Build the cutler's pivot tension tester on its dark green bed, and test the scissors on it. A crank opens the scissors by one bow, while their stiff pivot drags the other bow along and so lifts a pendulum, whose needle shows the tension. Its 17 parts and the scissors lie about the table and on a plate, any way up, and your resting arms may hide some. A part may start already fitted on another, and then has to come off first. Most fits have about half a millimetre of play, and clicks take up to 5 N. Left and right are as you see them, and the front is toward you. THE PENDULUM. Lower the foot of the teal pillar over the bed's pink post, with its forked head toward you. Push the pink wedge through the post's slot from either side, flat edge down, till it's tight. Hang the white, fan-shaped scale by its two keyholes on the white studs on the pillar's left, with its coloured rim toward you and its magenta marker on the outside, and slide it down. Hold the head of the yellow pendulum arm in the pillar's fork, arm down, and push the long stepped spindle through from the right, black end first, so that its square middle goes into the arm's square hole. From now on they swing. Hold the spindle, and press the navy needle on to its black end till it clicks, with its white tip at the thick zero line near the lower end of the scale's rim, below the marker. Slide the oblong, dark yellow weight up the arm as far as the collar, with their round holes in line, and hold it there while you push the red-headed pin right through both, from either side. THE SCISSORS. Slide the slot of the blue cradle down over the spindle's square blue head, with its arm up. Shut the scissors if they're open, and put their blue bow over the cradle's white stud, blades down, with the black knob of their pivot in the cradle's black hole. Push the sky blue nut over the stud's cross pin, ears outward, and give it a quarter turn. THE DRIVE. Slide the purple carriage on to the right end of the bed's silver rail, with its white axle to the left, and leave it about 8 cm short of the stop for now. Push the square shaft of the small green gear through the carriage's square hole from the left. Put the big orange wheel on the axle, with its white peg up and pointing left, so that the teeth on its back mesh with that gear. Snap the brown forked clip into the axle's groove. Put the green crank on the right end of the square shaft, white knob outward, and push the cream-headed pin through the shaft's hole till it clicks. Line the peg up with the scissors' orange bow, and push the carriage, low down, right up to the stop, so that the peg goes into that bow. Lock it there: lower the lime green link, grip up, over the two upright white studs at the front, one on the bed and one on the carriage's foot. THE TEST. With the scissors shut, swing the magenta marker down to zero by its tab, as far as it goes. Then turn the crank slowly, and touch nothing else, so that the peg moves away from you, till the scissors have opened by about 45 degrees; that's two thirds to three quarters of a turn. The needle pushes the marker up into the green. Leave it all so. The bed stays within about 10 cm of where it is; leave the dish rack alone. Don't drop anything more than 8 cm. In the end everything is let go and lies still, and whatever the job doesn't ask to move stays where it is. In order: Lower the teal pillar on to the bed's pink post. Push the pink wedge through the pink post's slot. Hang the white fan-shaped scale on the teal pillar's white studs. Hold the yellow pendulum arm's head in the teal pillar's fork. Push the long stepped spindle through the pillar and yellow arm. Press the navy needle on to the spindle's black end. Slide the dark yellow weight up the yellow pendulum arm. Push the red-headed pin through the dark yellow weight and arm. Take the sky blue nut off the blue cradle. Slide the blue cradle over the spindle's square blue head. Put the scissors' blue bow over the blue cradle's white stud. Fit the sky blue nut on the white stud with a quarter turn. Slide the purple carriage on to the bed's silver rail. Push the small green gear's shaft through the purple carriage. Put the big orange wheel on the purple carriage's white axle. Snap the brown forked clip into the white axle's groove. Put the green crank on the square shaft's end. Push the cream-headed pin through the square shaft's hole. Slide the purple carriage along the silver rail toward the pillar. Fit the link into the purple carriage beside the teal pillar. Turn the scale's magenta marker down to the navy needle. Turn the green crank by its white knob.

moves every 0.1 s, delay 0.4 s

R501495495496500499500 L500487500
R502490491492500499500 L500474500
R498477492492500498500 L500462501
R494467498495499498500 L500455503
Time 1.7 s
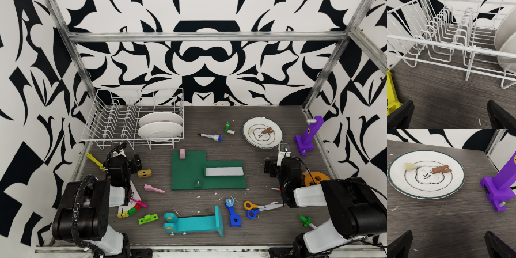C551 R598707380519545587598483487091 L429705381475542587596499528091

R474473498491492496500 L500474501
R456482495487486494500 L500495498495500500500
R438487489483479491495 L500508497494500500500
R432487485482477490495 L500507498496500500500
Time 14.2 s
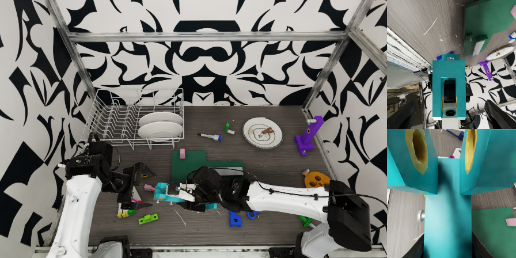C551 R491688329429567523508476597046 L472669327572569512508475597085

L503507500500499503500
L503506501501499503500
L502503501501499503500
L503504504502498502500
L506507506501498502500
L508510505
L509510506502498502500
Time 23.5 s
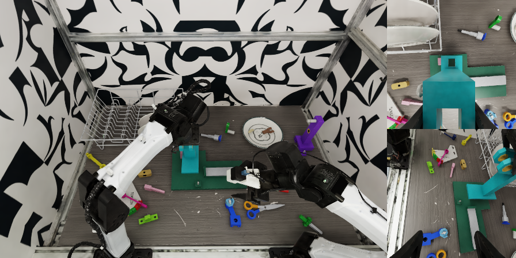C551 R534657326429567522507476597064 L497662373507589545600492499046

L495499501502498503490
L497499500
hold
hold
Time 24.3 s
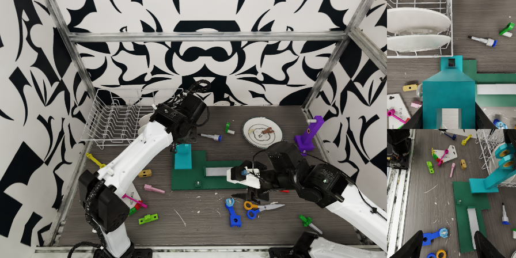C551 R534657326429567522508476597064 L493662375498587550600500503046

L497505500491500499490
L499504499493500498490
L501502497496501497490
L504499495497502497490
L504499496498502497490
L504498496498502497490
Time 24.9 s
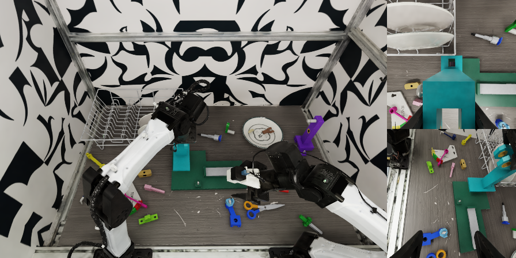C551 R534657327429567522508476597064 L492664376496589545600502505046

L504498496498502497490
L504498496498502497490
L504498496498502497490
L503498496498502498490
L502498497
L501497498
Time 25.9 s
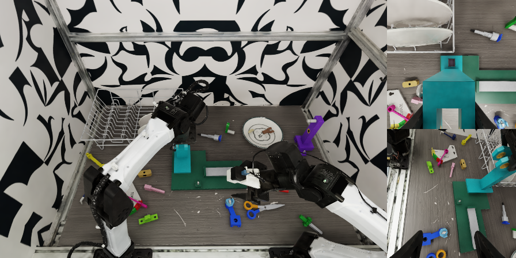C551 R534657327429567522508476597064 L493665375498590543600500504046

hold
hold
L500500501
L499502501
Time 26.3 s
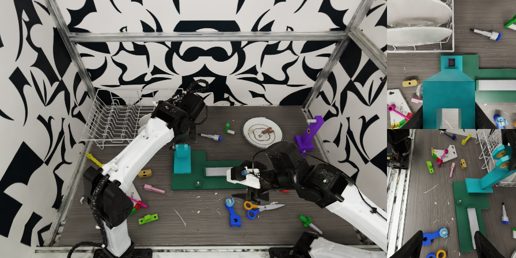C551 R534657327429567522508476597064 L493664375498590543600500503046

L499505501
L499508501
L499509501
L499512500
L499512500
L498511499
L499511498
L499509498
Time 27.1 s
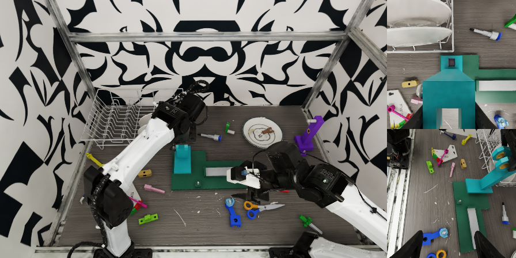C551 R534657327429567522508476597064 L493665375498590543600500503046

L498508498
L498507497
L498507497
L498506497
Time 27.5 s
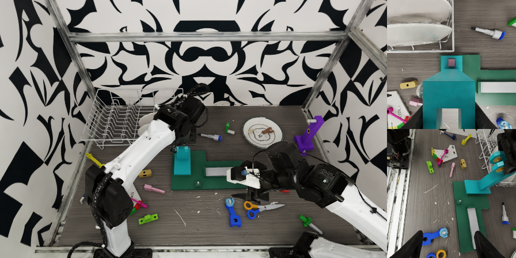C551 R534657327429567522508476597064 L493669376498591542600501503046

L498506497
L498507497
L498506497
L498507497
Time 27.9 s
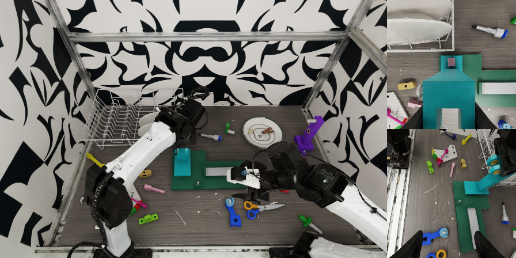C551 R534657326429567522508476597064 L493672376497591542600501503046

L498507497
L498506497
L497506495500500499490
L497508494498500499490
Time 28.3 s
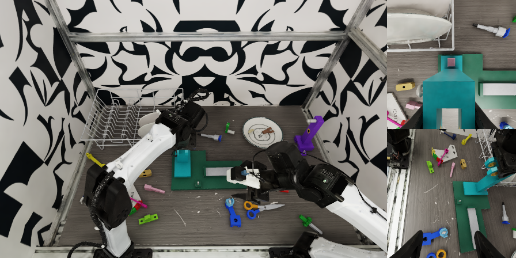C551 R534657326429567522508476597064 L493675376497591542600501503046

L497509494
L497511492496500500490
L497513490495500501490
L497514490495500501490
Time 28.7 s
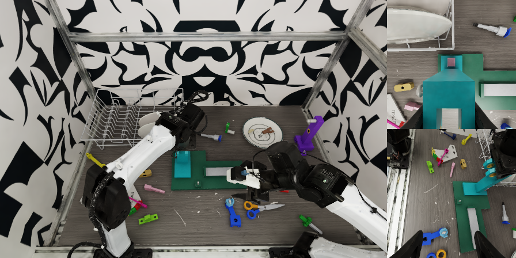C551 R534657326429567522508476597064 L493676375498590543600501503046

L496516488494500501490
L496519487492501502490
L496520486492501502490
L495522484491501502490
L495525483489501503490
L495525482489501503490
L494528481488501503490
L494530479486501504490
L494531478486501504490
L494531479486501504490
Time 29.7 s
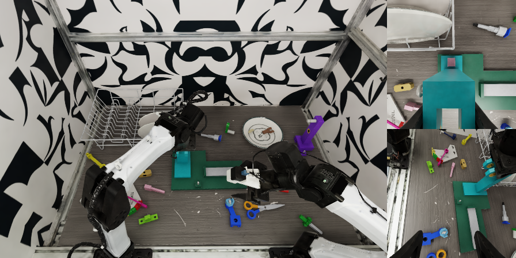C551 R534657326429567522508476597064 L493676375498590543600501503046

L494531479486501504490
L494531479486501504490
L494531479486501504490
L494528480487501504490
L494525483489501504490
L500500500500500500490
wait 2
L500502498
L500501498499500500519
L500502498499500500519
L500501499499500500515
hold
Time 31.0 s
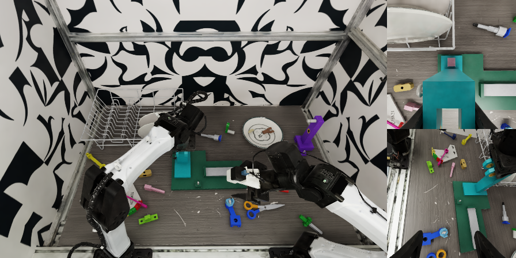C551 R534657326429567522508476597064 L493676375498590543600500503046

hold
hold
hold
hold
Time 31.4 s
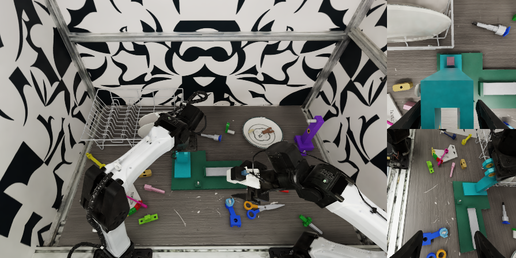C551 R534657326429567522508476597064 L493676375499591542600500503064

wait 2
L497490493499499502500
L494481485498499503500
L495472481499501504500
L495469480500503504500
L496473480499509506500
L495476482498515508500
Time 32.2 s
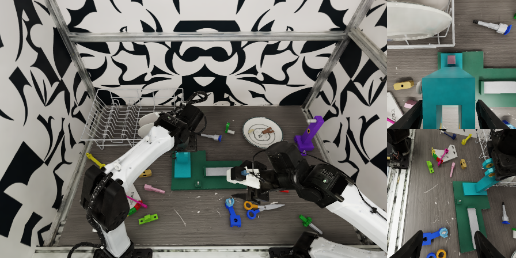C551 R534657326429567522508476597064 L492675374498591541600500503064

L493481481496521511494
L492484479495525512494
L488487474493531514492
L486488470492537514495
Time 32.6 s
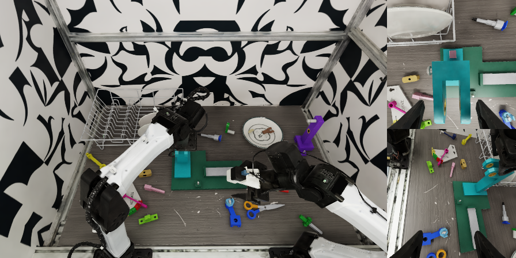C551 R534657326429567522508476597064 L492668370497592539600503499064

L478492465491544514494
L472496461490550514500
L462511458489554514493
L458523459488556514495
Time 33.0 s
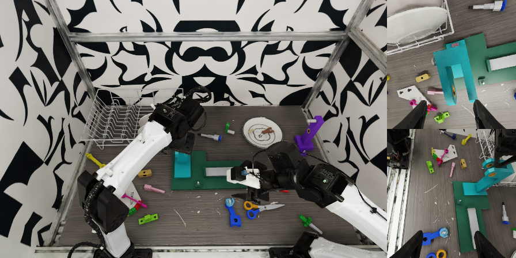C551 R534657326429567522508476597064 L489665365495593535596514476056

L460535465488554512493
L467540473490553509495
L478545485492550506494
L486548493494547503500
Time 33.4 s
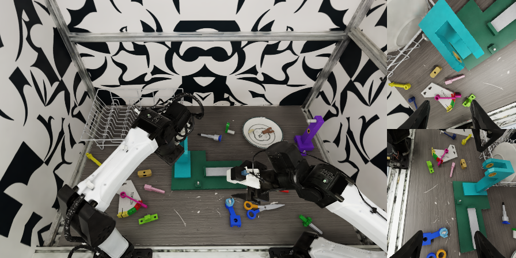C551 R534657326429567522508476597064 L476666353495596527569523431048

L495556503495547501494
L500565508495547500500
L508565512495542498500
L514564515494536497500
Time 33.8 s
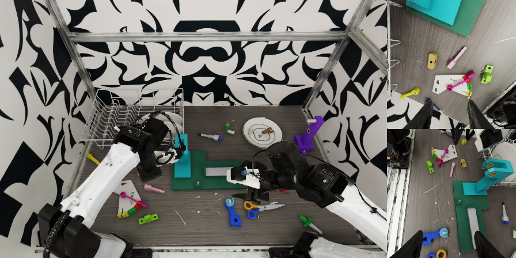C551 R534657326429567522508476597064 L465678345494598517535518408041

L517551512494525497500
L515541506493517497500
L511524501496510497500
L508514497497507497500
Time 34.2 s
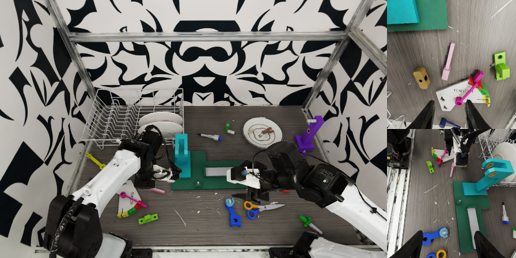C551 R534657326429567522508476597064 L462697345496600509495509400037

L506507494498504497500
L506506493497503497500
L505506492496502497500
L505506491496502497500
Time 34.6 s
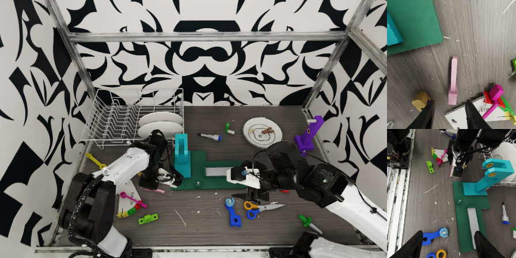C551 R534657326429567522508476597064 L464708349496600505480504402037

L504505492497502498500
L503504494497501499500
L502502497
L502501499
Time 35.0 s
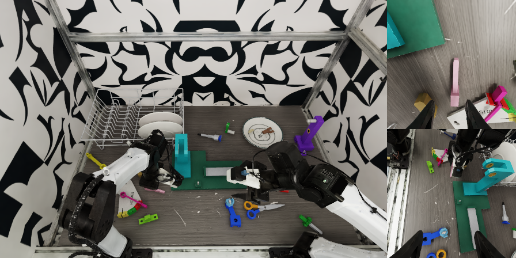C551 R534657326429567522508476597064 L465709349498600505478504403037

hold
hold
hold
hold
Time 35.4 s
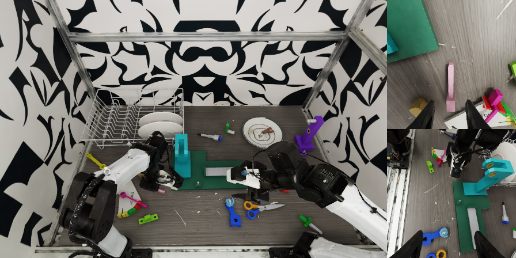C551 R534657326429567522508476597064 L465710348499600503477502403037

hold
L501507502
L503514505501500500500
L503520506
L502523505
L500523501501500500500
L499523498500500500500
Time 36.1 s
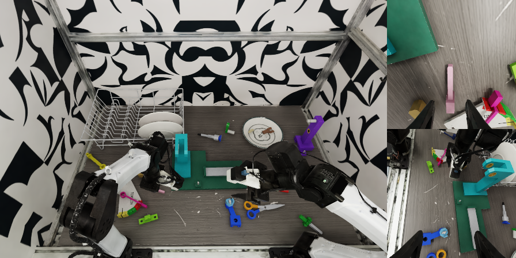C551 R534657326429567522508476597064 L466711348499600502477501403037

L499516499
L500508502
L501503504
L501501503
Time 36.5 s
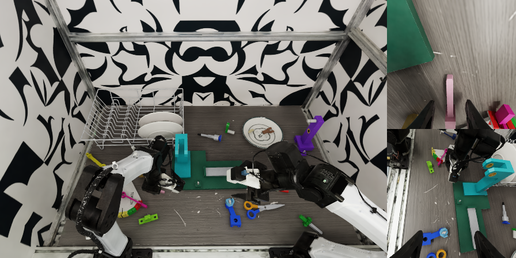C551 R534657326429567522508476597064 L466718348498600500476500403037

hold
hold
hold
hold
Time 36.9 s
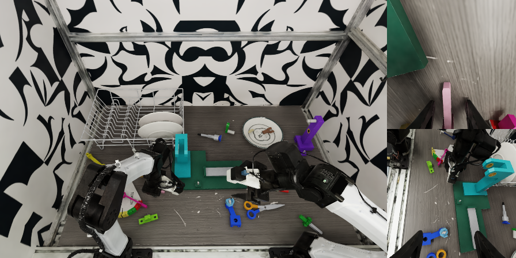C551 R534657326429567522508476597064 L466721347498600500476500403037

L499501499500500500463
L499500499500500500463
L499500500500500500485
L499500499499500500493
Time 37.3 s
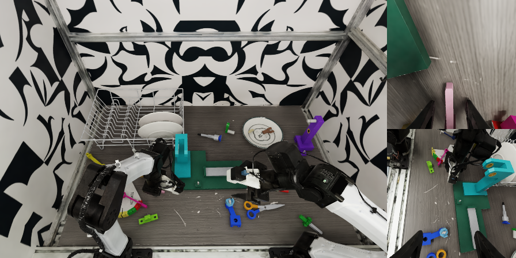C551 R534657326429567522508476597064 L466721348499600501476500403037

L499500499499500500493
L500500499499500500493
hold
hold
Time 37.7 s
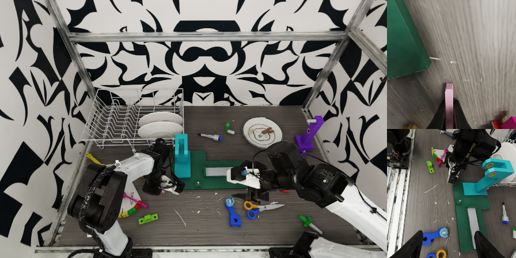C551 R534657327429567522508476597064 L466721348499600501476501403008

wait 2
L498488494497500501493
L496475489495499502493
L491465488495495501493
L489458492497490500493
L480457490496480500493
L473459486494470500493
L472464484492465500493
L476468483491463500493
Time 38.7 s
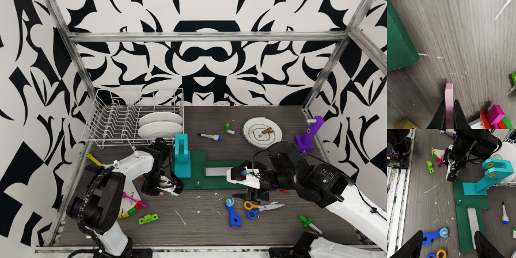C551 R534658326429567522508476597064 L465717345497600495477494403008

L485471485491460500493
L490473487490456499493
L497476489489450499493
L501478491488446499493
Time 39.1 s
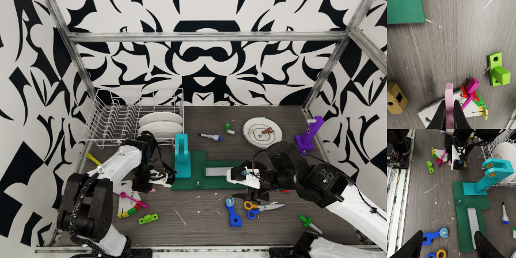C551 R534658326429567522508476597064 L457707341500599488504488401008

L509484494487444499493
L514489497486444499493
L520494502485443499493
L523496507484442498493
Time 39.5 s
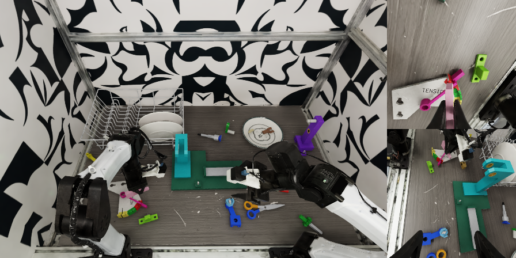C551 R534658326429567522508476597064 L454701338509597479545477414008

R483502512502505502500 L526498512485442498493
R467504525504509503500 L528500516485442498493
R446514532505511503493 L528502520486443498493
R434519535505511504493 L528505521485443498493
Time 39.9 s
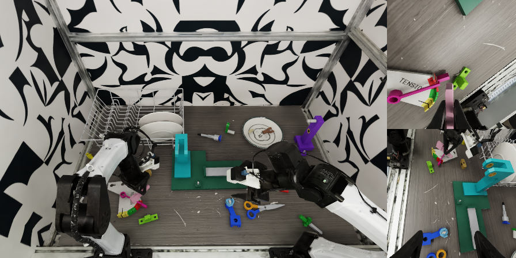C551 R534658326429567522508476597064 L458699336523593473581466452008

R429524534504511503493 L524505522484444498493
R428522534505511504500 L521504524483444498493
R427518533505511504495 L514502526484445498493
R426511533506510506500 L509500527484445498493
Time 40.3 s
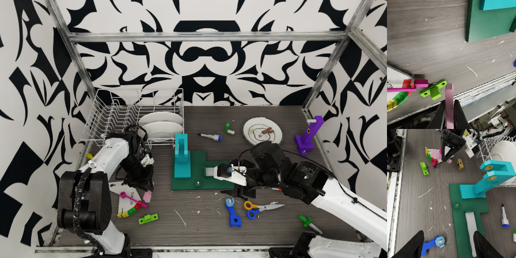C551 R524663331432569526511475596060 L465699340540589476592461507008

R430505531506509506500 L500496528485448498493
R436505528505508506500 L493491530486450499493
R445504522504506505500 L485487529491459499493
R452505517503505504500 L482484526495468500493
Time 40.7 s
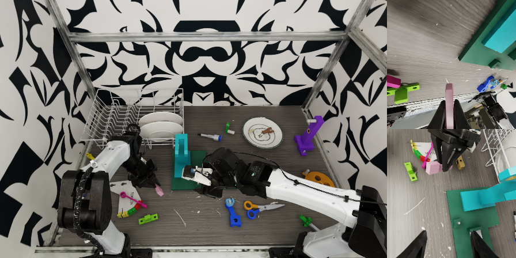C551 R501680340439573530516475595053 L471701345552584486570467563008

R467499510503503504500 L487485520500480500493
R480493506503502504500 L493486516503488500493
R489489503502502504500 L497488512505494500493
R490488503502502504500 L498488511505496501493
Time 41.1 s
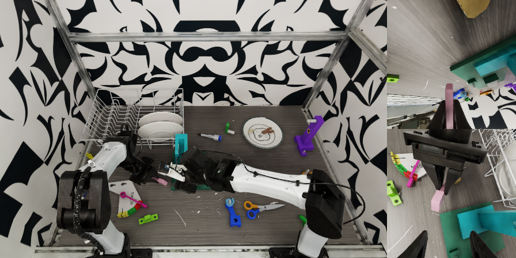C551 R485686347440573534521473594053 L469701351556583495540478589008

R490488502502501504500 L497489510506497501493
R491489502502501504500 L497489510506498501493
R492492501502501503500 L497490509506499501493
R494496500 L498494507504499501493
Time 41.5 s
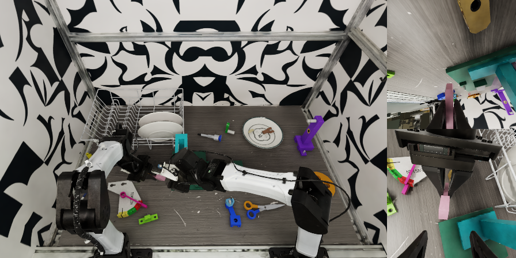C551 R481688348441573535522473594053 L467700353557582498529482594008

R496499500 L498498503
hold
hold
hold
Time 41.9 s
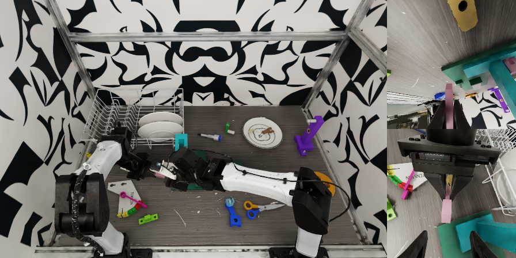C551 R479685349439570537524472593053 L467698355557582503528478593008

hold
hold
R494502503498501502500
R487505506495503505500
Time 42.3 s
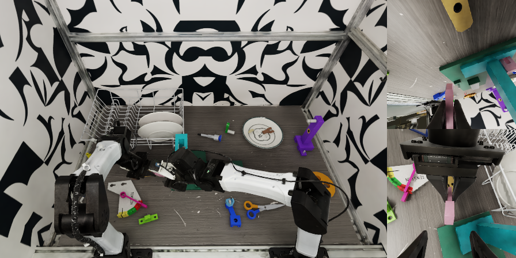C551 R479685349439570537524471593053 L467697355557582504527477593008

R483510508496502504500
R484513509497501503500
R486515508
R487514507498500501500
R491508504
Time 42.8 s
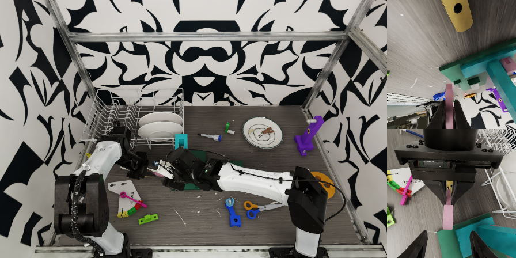C551 R476686350439569538526473593053 L466697355556582504527477593008

R495503502
hold
hold
hold
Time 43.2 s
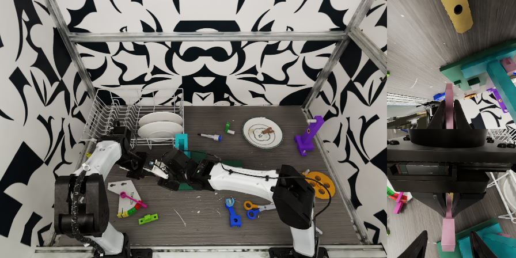C551 R472691352439570537528475593053 L466697355556583504527477593008

hold
R500499500499499501460
R500499500500499500460
R501499501500500500466
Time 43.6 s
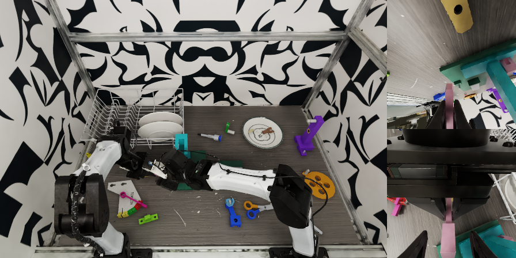C551 R471692352439570537528475593053 L466697355556583504527477593008

R501499500500500500486
R501499500500499500487
R501500500500499500488
R501500500500499500488
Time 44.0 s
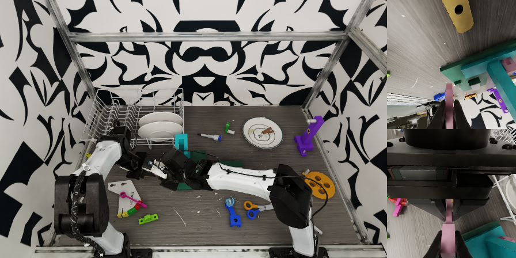C551 R471692352438569537528476593014 L466697355556583504528477593008

hold
hold
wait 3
L501500500500500500519
L501500500500500500519
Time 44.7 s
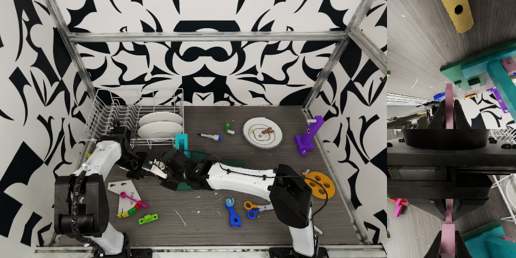C551 R471692352438569536528476593014 L466697355556583504527477593008

L501500500500500500516
L501500500
L500501500
L501501500
hold
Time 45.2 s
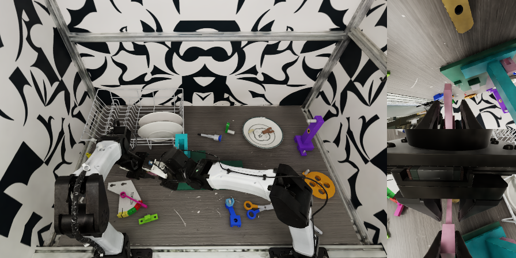C551 R471692352437569535526476594014 L466697355556583504527477593025

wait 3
R500498500
R500498500
R500498501
hold
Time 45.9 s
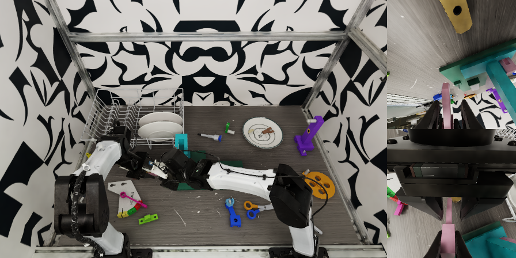C551 R471692352438570535526476594014 L466697356556583504527477593026

hold
hold
R499498500
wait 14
R505501486500500503490 L493489494498502500500
R510504472500499505490 L486478487496503500500
R530509452496494507490 L481469489496503500500
R541511437492488508490 L478463493499502500500
R557501450488481514490 L480465493
R563489466486476519490 L482467491498503500500
R564479499487475525490 L480466495500502500500
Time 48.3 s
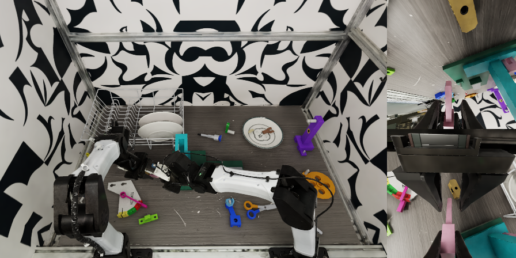C551 R476694346436569535527477594014 L463694354556583502527479594026

R563476522490476527490 L478465500502501501500
R552482535494477527490 L484476499
R544490537497478526490 L492488496
R532502540499479524490 L497498494496502500500
